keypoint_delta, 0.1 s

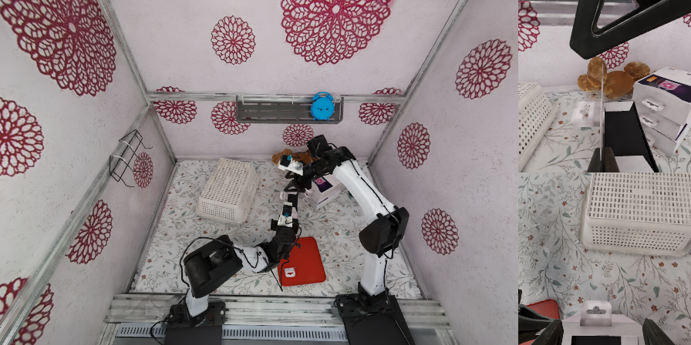R 113 669 515, -67 74 10, 16 1 99, 61. L 107 749 444, 17 6 98, 98 0 -17, 2. Camera 937, 0 76 65, 100 0 0

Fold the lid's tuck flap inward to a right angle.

R497526506502504501506506500 L504503501495500501504500499
